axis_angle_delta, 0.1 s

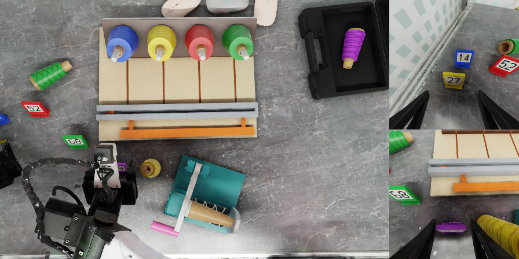R 258 150 43, 65 -1 -76, -1 -100 1, 59. L 280 439 58, 66 34 -67, 43 -90 -4, 85. Camera 278 -4 719, 10 -3 -99, 0 -100 3

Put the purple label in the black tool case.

right position: -0.2 0.2 -0.3; rotation: 0.07 0.73 0.68 1.4; gripper: 1.6
left position: 0.0 0.0 0.0; gripper: 8.6
